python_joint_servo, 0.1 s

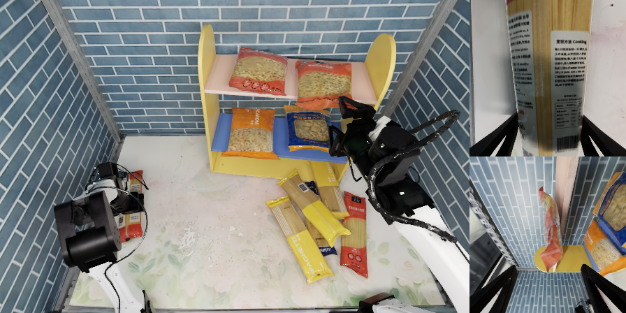R joints 17 67 71 -2 5 89, 388 -201 435, 98 21 1, 2 -1 -100, 91. L joints 21 109 68 -34 2 10, 368 438 14, 25 6 -97, 19 -98 -1, 80. Camera -114 59 882, 64 0 -77, -1 -100 -1
right.servo_j([0.296, 1.173, 1.232, -0.031, 0.084, 1.550])
right.gripper.move(0.091)
left.servo_j([0.367, 1.907, 1.184, -0.586, 0.043, 0.167])
left.gripper.move(0.080)

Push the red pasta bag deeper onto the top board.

right.servo_j([0.399, 1.173, 1.260, -0.151, 0.319, 1.241])
right.gripper.move(0.092)
left.servo_j([0.367, 1.911, 1.181, -0.590, 0.041, 0.168])
left.gripper.move(0.071)
